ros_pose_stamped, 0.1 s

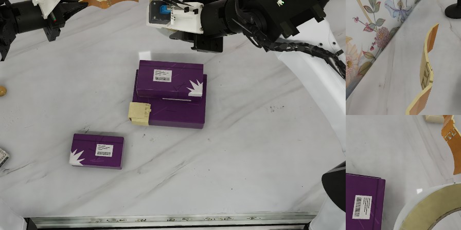R 387 -11 277, 31 63 -71, 93 -4 37, 26. L 491 185 216, 48 -81 -33, -88 -40 -27, 2. Camera -1 5 851, 35 -1 -94, -2 -100 0
right_pose: {position: {x: 0.3870, y: -0.0114, z: 0.2767}, orientation: {x: -0.620, y: -0.687, z: -0.366, w: 0.105}}
right_gripper: {position: 0.0256}
left_pose: {position: {x: 0.4909, y: 0.1852, z: 0.2165}, orientation: {x: 0.642, y: -0.504, z: 0.537, w: 0.213}}
left_gripper: {position: 0.0016}

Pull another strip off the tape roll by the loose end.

right_pose: {position: {x: 0.3919, y: -0.0218, z: 0.3154}, orientation: {x: -0.600, y: -0.683, z: -0.407, w: 0.088}}
right_gripper: {position: 0.0000}
left_pose: {position: {x: 0.4703, y: 0.1735, z: 0.2361}, orientation: {x: 0.632, y: -0.499, z: 0.577, w: 0.136}}
left_gripper: {position: 0.0000}
